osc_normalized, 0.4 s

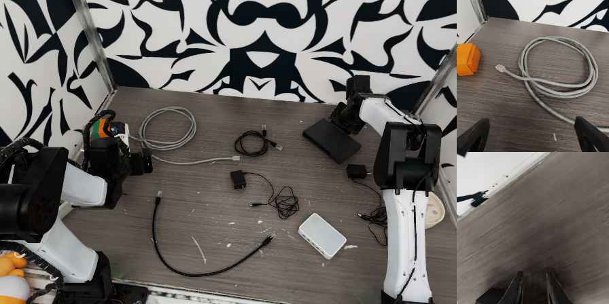R 630 -288 18, 55 -4 -83, -45 -86 -26, 26. L 377 346 67, 88 7 -47, 12 -99 7, 91. Camera -130 4 723, 64 8 -77, 13 -99 0

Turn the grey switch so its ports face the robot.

[-0.137, 0.172, -0.008, -0.049, 0.139, 0.119, 0.40, 0.000, 0.000, 0.000, 0.000, 0.000, 0.000, -1.00]
